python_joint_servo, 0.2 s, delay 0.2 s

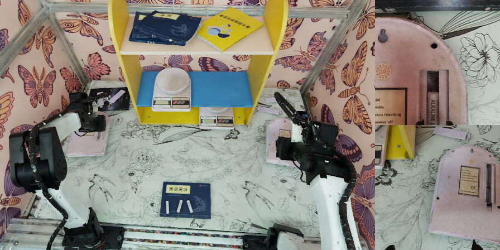R joints -11 57 52 -41 -7 -8, 293 -334 201, 70 0 -72, 0 -100 0, 60. L joints 12 105 66 -22 3 6, 426 392 56, 49 6 -87, 11 -99 0, 19. Camera -98 -27 848, 57 4 -82, 6 -100 -1
right.servo_j([-0.187, 1.003, 0.908, -0.709, -0.128, -0.136])
right.gripper.move(0.060)
left.servo_j([0.217, 1.838, 1.159, -0.384, 0.044, 0.108])
left.gripper.move(0.019)

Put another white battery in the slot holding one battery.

left.servo_j([0.212, 1.834, 1.221, -0.496, 0.029, 0.088])
left.gripper.move(0.018)
